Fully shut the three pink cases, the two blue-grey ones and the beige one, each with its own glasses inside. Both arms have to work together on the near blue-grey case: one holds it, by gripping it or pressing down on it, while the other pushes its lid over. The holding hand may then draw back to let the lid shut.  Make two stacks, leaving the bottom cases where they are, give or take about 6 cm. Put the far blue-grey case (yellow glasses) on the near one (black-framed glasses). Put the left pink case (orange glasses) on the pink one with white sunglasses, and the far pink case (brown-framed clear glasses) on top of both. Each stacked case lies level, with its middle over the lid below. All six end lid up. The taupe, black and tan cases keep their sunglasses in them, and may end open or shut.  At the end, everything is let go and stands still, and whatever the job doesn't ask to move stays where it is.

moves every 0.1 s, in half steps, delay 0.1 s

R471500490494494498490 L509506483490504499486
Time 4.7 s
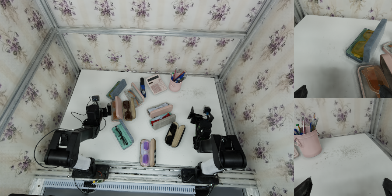C557 R585714370520516597597508479096 L428722381494545589600499507095

R443502481488488497490 L518510465480508499486
R418502473484482495480 L523512451472512498471
R418508467480482493485 L529514444466514498479
R426524462473486491492 L533524442462514496489
R430532462469488492484 L535528442458514496478
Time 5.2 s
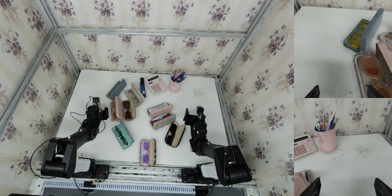C557 R572711368508518598599506490073 L429723376497553585600499504062

R430530462469490490484 L535522442460514496479
R432524466471490490492 L533516442462514496489
R432512472475490491485 L531514440462514496478
R432508472477492491485 L531514440462514496478
R430506472478492493491 L533512440462514496489
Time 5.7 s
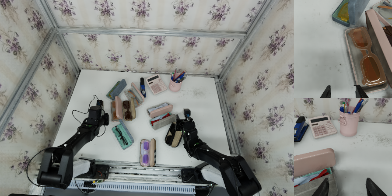C557 R553715359494535594600500507047 L435727364505573569600498495025

R430504470478490493484 L533512440462514496488
R432500472480492493485 L533510438464514496488
R432500472480492493492 L531508438464514496494
R430500472480490493484 L530508436464514496500
R430504472479490491484 L531506438464514496500
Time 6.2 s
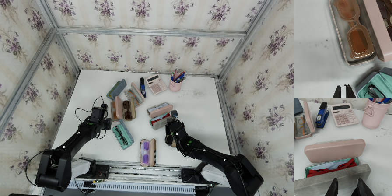C557 R535715353483547587598497520024 L440731354511586550599495487005

R430506470479490491492 L531506438464512496500
R428504470479490491488 L527506444466510496500
R428502472479490491488 L523506449468510496500
R426500472479490491500 L519506453470508496500
R426502470479488491500 L516502467480506497500
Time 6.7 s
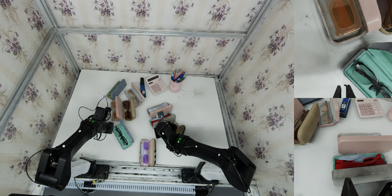C557 R518716347475559577594496533000 L445733344515593532598490482005

R424504468479486491500 L513498479486504499500
R422504466478484493500 L509494487492502498500
R422504466478484493500 L506492494
R426502468480484493500 L506492496
R438504469482486493500 L506492498
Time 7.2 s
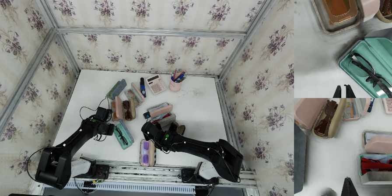C557 R501716342470568566590497544000 L446734341516595526597489480005

R450506473484488495500 L506492500
R467506480488492495500 L504496498
R471504484490494497500
R471500486492496496500
R471498488492496498500
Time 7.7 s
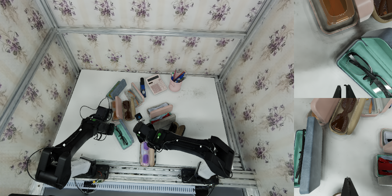C557 R493717338467574559586498551000 L447732341517595525597488480005

R475496487492496498500
R479498489494496498500
R479498489494496498500
R477500489494496498500
R479498491496496498500
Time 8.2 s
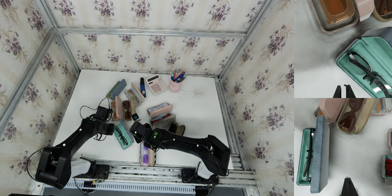C557 R489717337466576555585499553000 L447732341517595524597488480005

R486498493
R490498495
R492498496
R492496498
R492496498
R492496498
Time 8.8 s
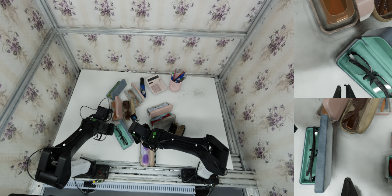C557 R487717336466577554584499554000 L447732341517595524597488480005

R494498498
hold
hold
hold
hold
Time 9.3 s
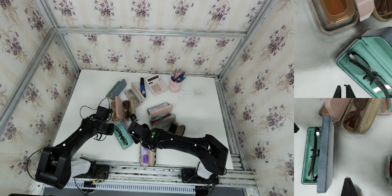C557 R486717335466578553584499555000 L447732341517595524597488480005

hold
R498512496 L510518503
R494524492 L518532507
R496526492 L516534505
R495532490 L506534500
R500536492 L498530498
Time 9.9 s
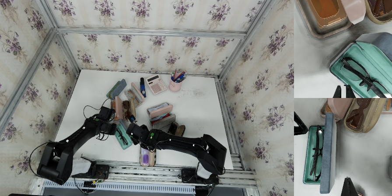C557 R485719334465578552583500555000 L450735342518595524597487479005

R502538492 L496528496
R504532496 L494526494
R504526500 L494524492
R504522502 L494524492
R504524500 L493526490
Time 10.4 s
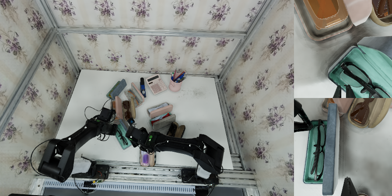C557 R484723332465578551583501556000 L450738343519595525597486479005

R506528498 L493526490
R508526498 L491526490
R510522501 L491520490
R510516503 L491516490
R510512505 L491514490
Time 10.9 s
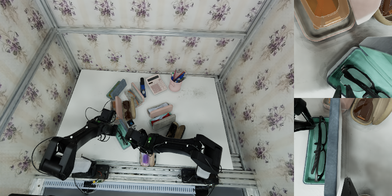C557 R483726331465578551583501556000 L451741343519595526597486479005

R510510505 L491514488
R512512505 L491514488
R512512503 L489514487496496504500
R510510503 L491512488
R506504504 L491512488
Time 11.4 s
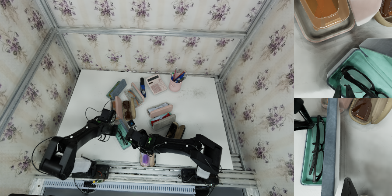C557 R484727331465578552583500555000 L451741343519595526597486480005

L489512487496498504500
L489512487496500504500
L489512487494500504500
L489512487494500504500
L489510487494498504500
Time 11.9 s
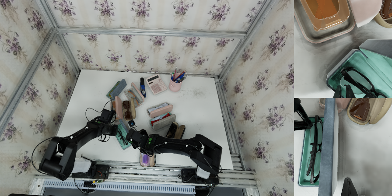C557 R484727332466577553584499555000 L451741343519594527597486480005

L489510485494498504500
L491508486494500504500
L491508486494500504500
R483504489 L491508486494500504500
R465508476 L493508486494500504500
R448510467 L493508488494500504500
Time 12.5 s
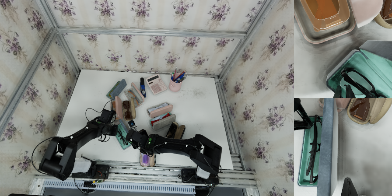C557 R484728331466578553584499555000 L451741344519594528597486480005

R438504465 L493506488494500504500
R438494469 L491506488494500504500
R442494469 L493506488494500502500
R461492480 L493506488494500502500
R471492486 L495506488
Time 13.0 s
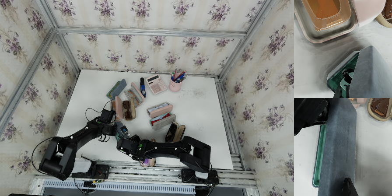C557 R475731325468577555584496555000 L451741343519594528597487480005

R475492489494500506500 L491492484
R475494487494498506500 L487480483
R486474495494498506500 L470470472
R498454502494498506500 L460460470
R523440519492500502500 L472450496506500498500
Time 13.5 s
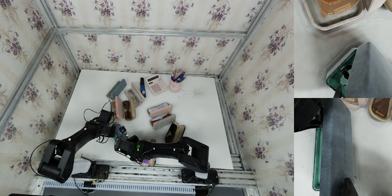C557 R473730324468577555584497554000 L446741339515596522598489482004

R544424532490502501500 L493442526514502495500
R542424536492504500500 L513444547518504491500
R548438541492504500500 L523426583526500491500
R556462537492500496500 L530414606530498490500
R566478536490500493500 L535406618531496490500
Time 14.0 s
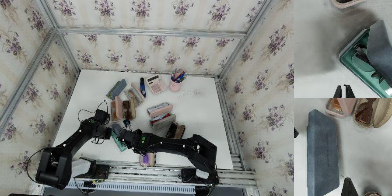C557 R479722330470580552587500550000 L442736335511598517598491484004

R577482544490502493500 L537406622534496492500
R580488542488500493500 L537408620532494492500
R580492540488500493500 L537410620532492492500
R557494523490498495500 L533424596530494490500
R555492521490496495500 L534432600530494490500
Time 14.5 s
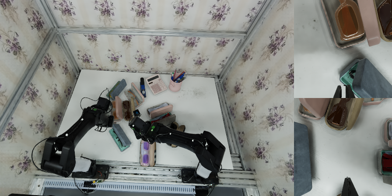C557 R493720342475583549590500544000 L444726351508597523599495486004

R561492525490496495500 L536436608530494490500
R572492532490498495500 L541432630532494492500
R559490525492498496500 L538434610531496490500
R557490523492498496500 L538440612533496490500
R559490523490496495500 L539446616533496490500
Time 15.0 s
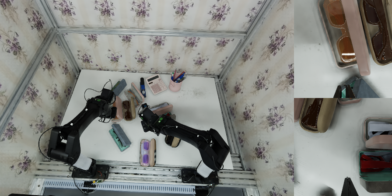C557 R503720350479586546591500541000 L446722362505596526599498489004

R570490530488498495500 L546450636533494490500
R555486525492498496500 L543448618533496488500
R551482525492498498500 L543444620535496488500
R548480529492496498500 L543444624537494488500
R556478539492498498500 L546444642537494490500
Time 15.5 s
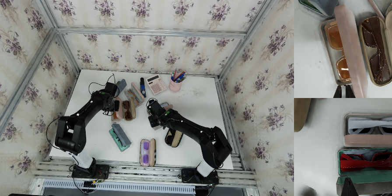C557 R515722356484590541592499538000 L449722375502596529600500492004

R546480533494498498500 L541448618535496490500
R537488522492496498500 L541446618535496490496
R531496514490494497500 L543442622535494490500
R533496518490494497500 L548442642537494490500
R529494514494496498500 L540446614533496488500
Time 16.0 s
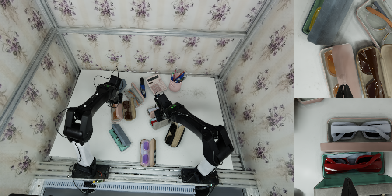C557 R523720363485591539593500536000 L452722390499594535600503495000

R516494505496496500500 L538450604531496488500
R504494496496494500500 L536448600531496490500
R500494494496494500500 L538446608531496490500
R500494494496496500500 L538450600531496490500
R500494496 L532450578527498488500
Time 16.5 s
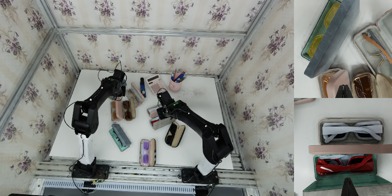C557 R526720365487592538594499535000 L455722403497592539600504498000

R500492498 L532456570527498488500
R498494498 L530458566527498488500
L532460568527498488500
L532460568527498488500
L534456570529500488500
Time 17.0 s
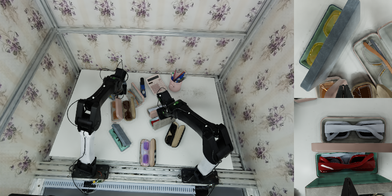C557 R526719364486592536593500537000 L456724407495592539600505500000

L534454570529500486500
L534456570531500486500
L532452568531500486500
L532450562529500486500
L531446560529500486500
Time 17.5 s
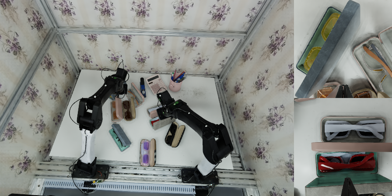C557 R526719364486592536593500537000 L456726409495592540600506500000

L531444560529500486500
L531446558529500486500
L531448556529500486500
L527454551525500489500
L520466539520500491500
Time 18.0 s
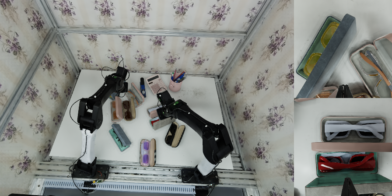C557 R526719364486592536593500537000 L458723413496589545600504501000

L514476527514502493500
L509490516508502496500
L504500506
hold
L502504498
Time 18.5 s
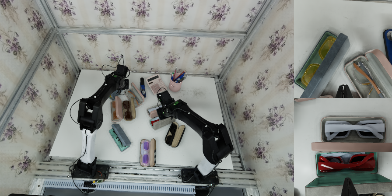C557 R526719364486592536593500537000 L460719417499586552600501501000

L500504496
L500506496
L498506496
L498504496
L498504496
L498504496
L498504496
L498504496
L498504496
L498504496
L498504496
L498504496
L498504498
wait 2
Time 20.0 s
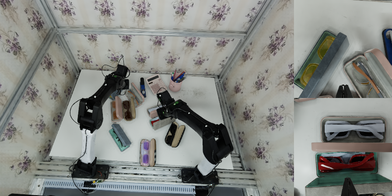C557 R526719364486592536593500537000 L460719417500586551600500501000

hold
R499526510 L490526503
R497552520 L482554505
R494570532 L473562512
R492582537 L465552526506498498500
R486572541494498496500 L458528540510498495500
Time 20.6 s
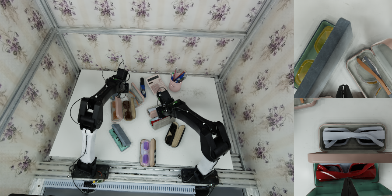C557 R525723368485591538593500536000 L458729415499588547600502500000

R481552547 L456510545512498495500
R473532558 L459502546510500495500
R471524562 L460504542508502498500
R475520553 L454502545508502498500
R476518543500496498500 L451496549508500498500
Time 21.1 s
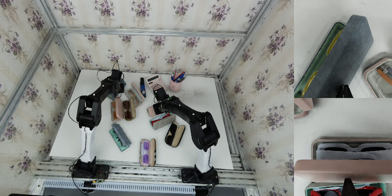C557 R521731379485592537593500536000 L450735419499588548600501500000

R474498505500494500500 L458474538508500498500
R468482472500492500500 L472454528508500498500
R454460432502488500500 L490412501504502496514
R437434405506484504500 L499378482502502492505
R434434396508486504500 L500362466502500492500
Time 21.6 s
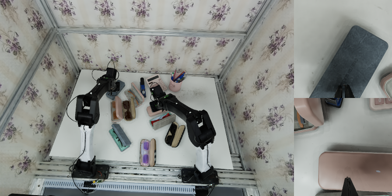C557 R514728380482590540592501540000 L443734422499589546600501501005

R446450403508490504500 L500352458506500492500
R461478414506496500500 L497356454505498490505
R483502439 L496388466506498492505
R479506441504502498500 L497418452504496492505
R471504440508500500500 L497434438502496492505
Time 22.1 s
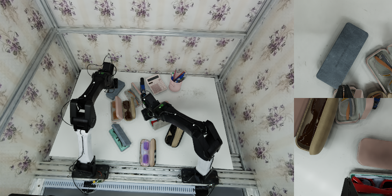C557 R501718364474587542587502549000 L444717414502590544600498499001

R462502428510498501500 L497438420500496492505
R465498442510498501500 L499440440504496492505
R465496446510500503500 L500448438506496492505
R467498446510500503500 L502462432503496490505
R462500434512500503500 L503470418501496490505
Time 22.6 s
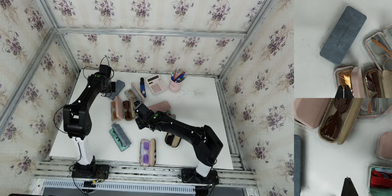C557 R492718352471585544585502553000 L442713400504592540600496500002

R469500444510500503500 L505462444508496492505
R469498446510500503500 L507458446510496491505
R469498446510502503500 L509462439510496491500
R464498438512502503500 L510468423505496490500
R471500446510500503500 L511466443507496490500
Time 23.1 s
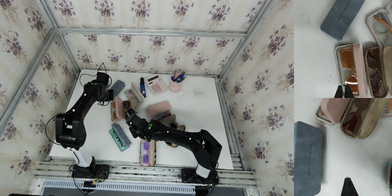C557 R483718340467582547582501557000 L442713385506593536600493502003

R477502455510502503500 L511466443507496490500
R484504465510504501500 L510472433506496492500
R484504465510504501500 L509478417504498492500
R488506469508502500500 L509474439506498492500
R497508482506504500500 L507474440504496492500
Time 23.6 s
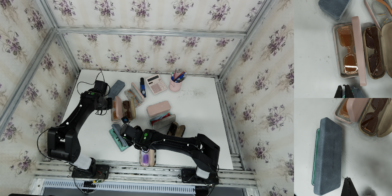C557 R476717330462579549580501560000 L442711370508593535600491502003

R508510498506506498500 L506480432502496492500
R510512503504506496500 L507484411497496490500
R512512503504506496500 L506482430500498492500
R512514501504504496500 L506484432500496492500
R510514499502504496500 L506492426500496492500
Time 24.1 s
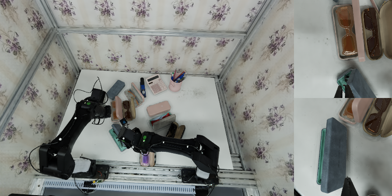C557 R475716328462578550580501560000 L443710358510593534599488503003

R508512500 L507498409496496492500
R504504500 L505512414495496490505
R502504500 L506530426495496490505
R502504498 L503534444495496490500
R502504498 L506546468497496490500
